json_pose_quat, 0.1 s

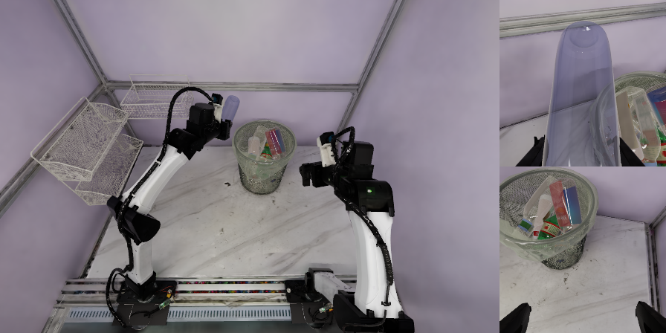R 289 -278 375, 78 16 -61, 21 -98 1, 92. L 504 34 379, 86 -31 -40, -34 -94 -1, 53. Camera -122 -56 880, 63 -2 -77, -1 -100 2
{"right": {"position": [0.289, -0.278, 0.375], "rotation": [0.043, -0.892, -0.095, -0.440], "gripper": 0.092}, "left": {"position": [0.504, 0.034, 0.379], "rotation": [0.090, 0.823, -0.146, 0.541], "gripper": 0.053}}

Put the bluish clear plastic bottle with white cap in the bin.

{"right": {"position": [0.289, -0.278, 0.376], "rotation": [0.043, -0.891, -0.095, -0.441]}, "left": {"position": [0.520, -0.044, 0.432], "rotation": [0.191, 0.736, -0.117, 0.639], "gripper": 0.048}}
